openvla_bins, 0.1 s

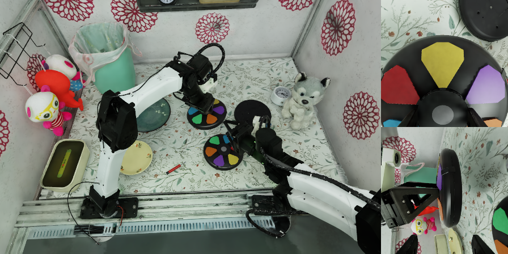R 138 7 812, -58 -49 65, 25 66 71, 55. L 55 -72 879, 38 41 83, 75 39 -54, 52. Camera 832, -2 -55 -84

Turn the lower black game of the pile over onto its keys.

128 128 128 128 128 128 153 128 127 128 129 128 128 85
